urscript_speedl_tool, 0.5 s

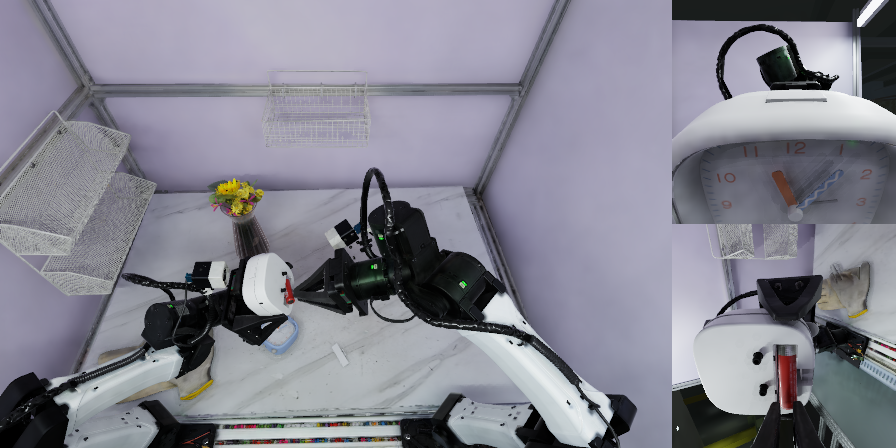R -48 496 262, -92 40 0, 40 92 -1, 7. L -84 513 274, 89 -45 1, 1 0 -100, 90. Camera 889, 0 78 63, 100 -1 0

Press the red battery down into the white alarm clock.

speedl(in_tool([0.000, -0.001, -0.001, 0.00, 0.00, 0.00]), a=5) # right
rq_move(236) # right
speedl(in_tool([0.000, 0.000, 0.000, 0.00, 0.00, 0.00]), a=5) # left
rq_move(124) # left
